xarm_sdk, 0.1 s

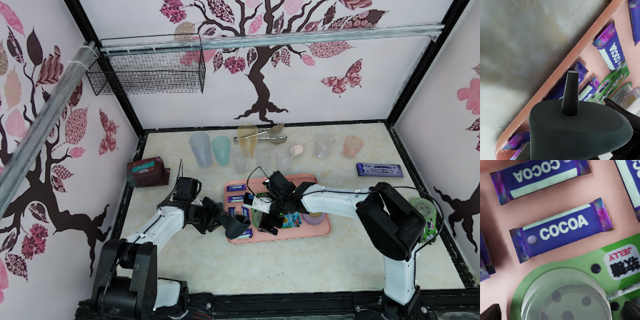R 278 46 24, 10 47 -88, 97 -23 -2, 89. L 261 187 66, 27 -56 -78, 69 -45 57, 33. Camera -120 76 886, 60 5 -79, 2 -100 -5
right.set_servo_cartesian([278.4, 46.4, 24.2, -178.9, -28.9, 76.2])
right.set_gripper_position(840)
left.set_servo_cartesian([260.7, 187.5, 65.7, 144.0, 15.1, 45.8])
left.set_gripper_position(310)

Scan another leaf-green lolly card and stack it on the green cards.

right.set_gripper_position(516)
left.set_servo_cartesian([260.6, 187.3, 65.8, 143.9, 15.2, 45.6])
left.set_gripper_position(0)
